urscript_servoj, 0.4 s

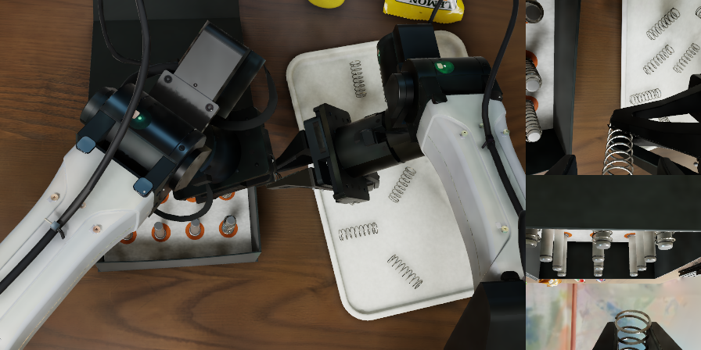R joints 5 115 89 -73 -52 79, 339 -92 141, -16 77 -62, -98 -19 1, 14. L joints -36 111 100 -57 20 -51, 340 -61 177, 10 -48 -87, 17 -86 49, 38. Camera 158 1 872, 24 -10 -96, 0 -99 11
servoj([0.0808, 2.0096, 1.5509, -1.2680, -0.8992, 1.3823]) # right
rq_move(216) # right
servoj([-0.6308, 1.9326, 1.7420, -0.9921, 0.3490, -0.8877]) # left
rq_move(147) # left

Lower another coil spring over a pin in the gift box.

servoj([0.0825, 2.0043, 1.5456, -1.2679, -0.9098, 1.3854]) # right
rq_move(255) # right
servoj([-0.6450, 1.9392, 1.7238, -0.9849, 0.3496, -0.9014]) # left
rq_move(144) # left
